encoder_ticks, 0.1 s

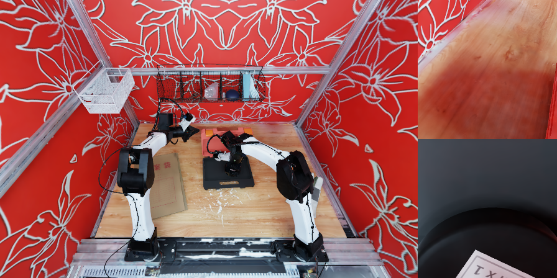R joints 34 127 103 -61 2 -37, 375 -65 37, 8 1 -100, 94 -34 7, 96. L joints -2 123 92 -6 56 32, 528 132 166, 39 -86 -33, -91 -41 -1, 0. Camera -59 63 787, 65 1 -76, 0 -100 -1
2439,3497,3223,1354,2073,1632,96,2021,3442,3098,1985,2691,2409,0

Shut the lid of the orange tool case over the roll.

2430,3432,3215,1293,2072,1622,97,1986,3469,3108,2029,2668,2360,0
